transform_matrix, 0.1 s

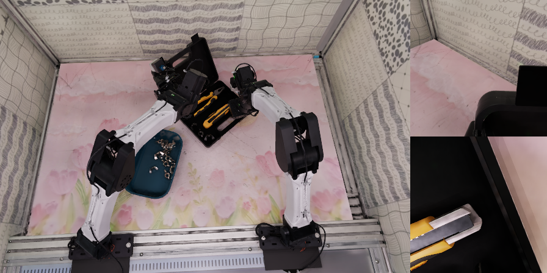R 462 -185 18, 23 7 -97, 25 -97 -1, 0. L 525 113 169, 74 61 -29, 64 -77 0, 5. Camera -8 -29 924, 38 -2 -92, -5 -100 0
right matrix: 0.939 0.253 0.234 0.462 0.243 -0.967 0.073 -0.185 0.245 -0.012 -0.969 0.018; gripper: 0.000
left matrix: 0.224 0.636 0.739 0.525 0.180 -0.772 0.610 0.113 0.958 -0.003 -0.287 0.169; gripper: 0.005

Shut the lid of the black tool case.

right matrix: 0.956 0.253 0.149 0.444 0.248 -0.968 0.049 -0.190 0.156 -0.010 -0.988 -0.005
left matrix: 0.198 0.616 0.763 0.493 0.144 -0.788 0.599 0.086 0.969 -0.009 -0.245 0.183; gripper: 0.002
